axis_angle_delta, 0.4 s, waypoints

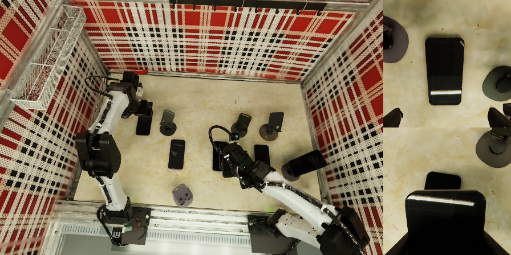R 262 -114 97, 54 15 -83, 19 -98 -6, 72. L 438 303 113, 18 -1 -98, 0 -100 1, 93. Camera 5 40 915, 42 2 -91, 6 -100 1

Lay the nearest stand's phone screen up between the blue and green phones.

right position: 2.0 -4.4 -3.5; rotation: -0.27 0.88 -0.39 10.4; gripper: 4.6
left position: 0.0 0.0 0.0; rotation: -0.29 0.95 0.11 0.1
